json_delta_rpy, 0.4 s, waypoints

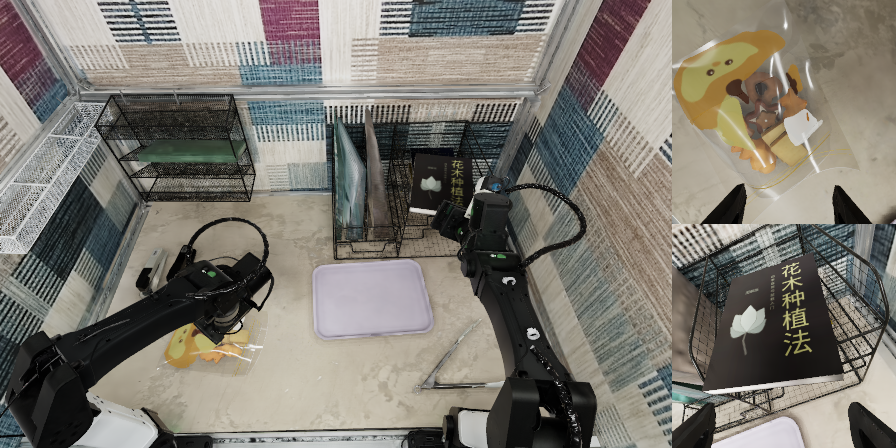R 418 -341 270, 88 -7 -47, -23 -92 -30, 85. L 243 186 140, 27 26 -93, 78 -63 6, 55. Camera -123 -68 909, 63 0 -77, -2 -100 -2

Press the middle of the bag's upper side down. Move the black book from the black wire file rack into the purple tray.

{"right": {"position": {"x": 2.6, "y": 3.7, "z": 2.5}, "rotation": {"roll": 9.5, "pitch": -9.4, "yaw": -10.1}}, "left": {"position": {"x": 3.3, "y": 56.7, "z": 38.8}, "rotation": {"roll": 13.5, "pitch": -7.4, "yaw": -3.5}, "grip": 0.78}}
